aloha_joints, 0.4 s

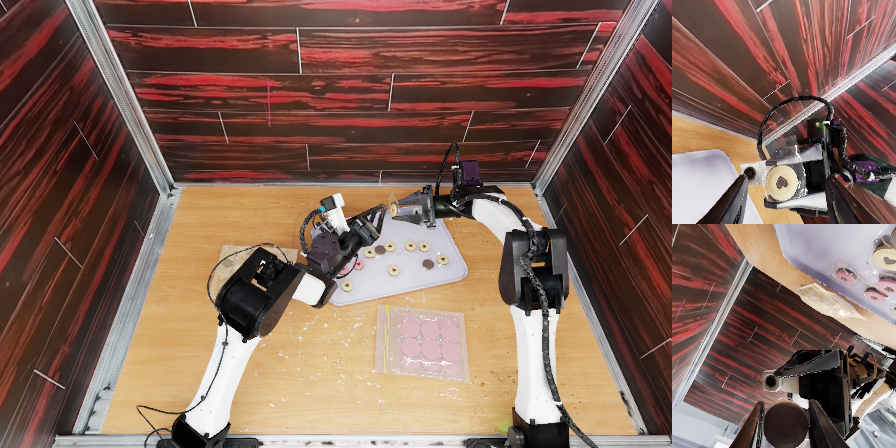R joints 4 138 113 -31 -76 93, 512 -99 155, 5 98 -21, -86 -6 -51, 29. L joints -34 134 72 76 7 -57, 493 -45 174, 74 -63 21, -50 -32 81, 53. Camera -126 52 899, 63 0 -78, 0 -100 0
[-0.589, 2.347, 1.248, 1.325, 0.116, -0.987, 0.59, 0.062, 2.408, 1.971, -0.546, -1.321, 1.614, 0.32]

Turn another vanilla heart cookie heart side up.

[-0.589, 2.348, 1.248, 1.325, 0.114, -0.987, 0.60, 0.063, 2.388, 1.963, -0.541, -1.314, 1.608, 0.29]
